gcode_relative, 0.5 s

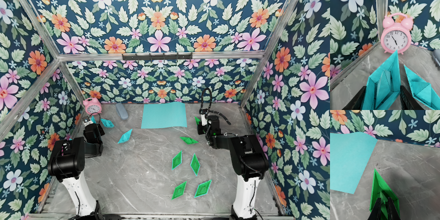R 525 -208 71, 83 20 -52, 23 -97 -1, 9. L 485 454 88, 81 49 -34, 52 -85 1, 49. Camera -85 -24 910, 65 4 -76, 2 -100 -3

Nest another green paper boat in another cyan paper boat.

T1 G91 G1 X0.3 Y35.6 Z21.0 A-0.1 B0.0 C16.1 S8.0
T2 G91 G1 X-6.9 Y-66.7 Z22.7 A-0.2 B0.2 C-14.6 S47.6
